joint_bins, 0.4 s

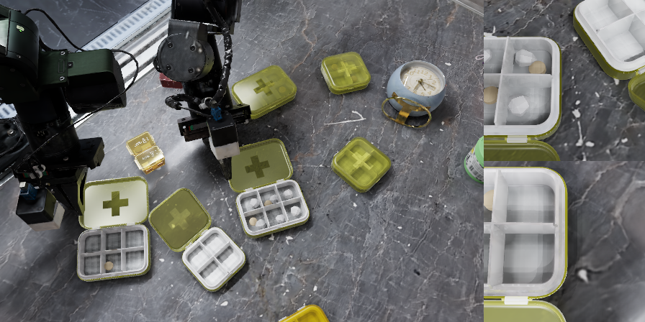R joints 53 79 29 -41 32 95, 172 -222 26, 41 -33 -85, -66 -75 -3, 1. L joints -57 111 45 24 -21 -16, 289 -40 24, 67 -40 -63, -52 -85 -2, 0. Camera 484 -221 569, -31 34 -89, 74 67 0

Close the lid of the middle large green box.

72 119 144 112 69 70 0 135 130 180 28 150 121 0
